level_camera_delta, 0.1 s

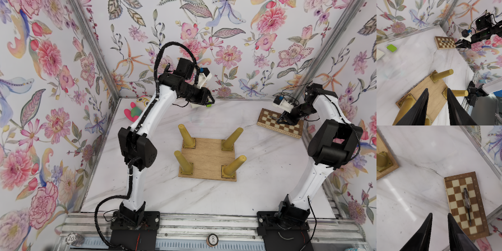R 459 719 586, -34 89 31, 62 -4 78, 29. L 84 559 566, 73 64 23, 62 -47 -63, 34. Camera 858, -1 79 61, 100 1 0

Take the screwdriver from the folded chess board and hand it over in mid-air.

R524528527500495496498 L500500500500500500499
